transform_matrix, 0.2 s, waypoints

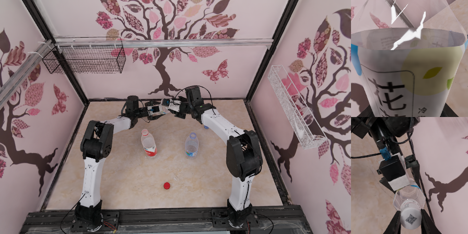R 471 -31 225, 54 67 -51, 80 -22 56, 29. L 546 25 129, 40 -89 -22, -74 -17 -65, 59. Camera -141 -46 881, 64 -1 -77, -2 -100 -1
right matrix: -0.261 0.802 0.537 0.471 0.708 -0.219 0.672 -0.031 0.657 0.555 -0.510 0.225; gripper: 0.029
left matrix: -0.540 -0.739 0.402 0.546 -0.425 -0.173 -0.889 0.025 0.727 -0.651 -0.221 0.129; gripper: 0.059

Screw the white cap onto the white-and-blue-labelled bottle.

right matrix: -0.073 0.778 0.624 0.472 0.619 -0.455 0.640 -0.029 0.782 0.433 -0.448 0.226; gripper: 0.018
left matrix: -0.577 -0.722 0.381 0.540 -0.388 -0.168 -0.906 0.016 0.718 -0.671 -0.183 0.146; gripper: 0.048
